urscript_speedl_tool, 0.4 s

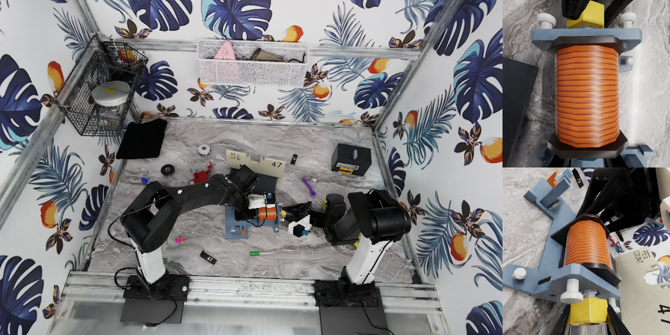R 145 888 404, -91 26 32, -2 -80 60, 30. L 26 882 399, 43 90 2, 7 -1 -100, 26. Camera 936, 2 83 56, 100 -2 0

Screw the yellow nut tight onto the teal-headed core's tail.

speedl(in_tool([0.003, 0.002, -0.003, 0.30, -0.02, 0.58]), a=5) # right
rq_move(213) # right
speedl(in_tool([0.003, -0.001, 0.002, 0.01, 0.01, 0.01]), a=5) # left
rq_move(221) # left
